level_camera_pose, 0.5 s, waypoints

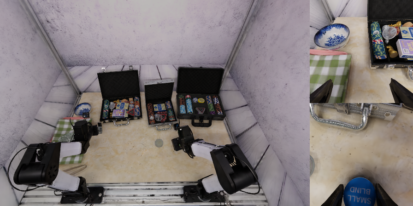R 141 858 422, -18 83 52, 94 -1 34, 48. L -402 794 509, -15 48 86, 99 5 14, 89. Camera 884, 0 76 65, 100 0 0
R535714355482583552594499534048 L400699377485548586599505514089

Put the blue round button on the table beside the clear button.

R528711356481572567596500527043
